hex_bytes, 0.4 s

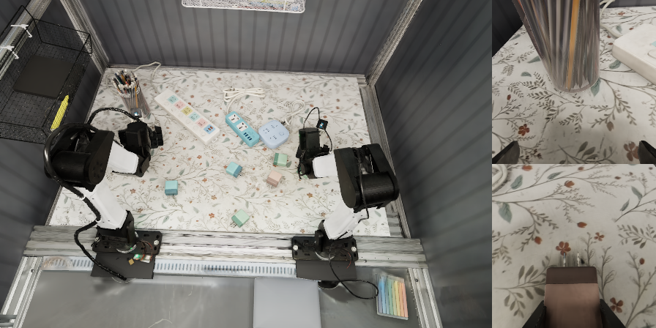R 271 870 545, 33 63 70, 92 -6 -38, 39. L -363 851 595, -28 44 85, 96 16 23, 95. Camera 900, 2 88 47, 100 -2 0

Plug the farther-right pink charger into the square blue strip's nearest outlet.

89174475C80374A45FB42800800800800800800000
